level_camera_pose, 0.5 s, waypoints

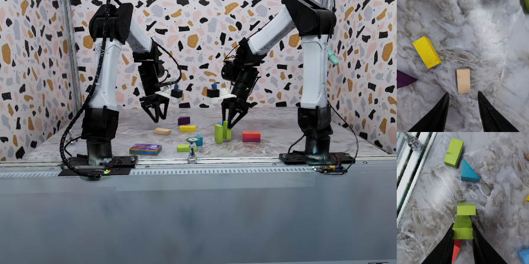R 99 284 1069, -37 91 -20, -44 2 90, 29. L -143 287 1174, 23 97 -10, -43 1 -90, 49. Camera 347, 0 28 96, 100 0 0
R525571517463591480456502590029 L464572543523597490457501410049

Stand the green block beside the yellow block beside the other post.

R524573519462591482456499590000 L465580543524596489458500409050
